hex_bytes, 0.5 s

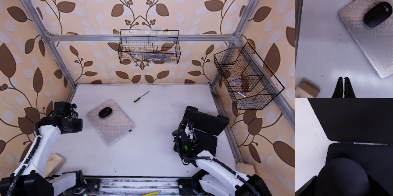R 216 815 375, 25 65 72, 94 2 -34, 77. L -394 735 395, -7 91 41, 99 2 12, 0. Camera 893, -1 77 63, 100 1 0

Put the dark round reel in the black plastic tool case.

79B85B9377CE7F280B3B8800800800800800800FFF
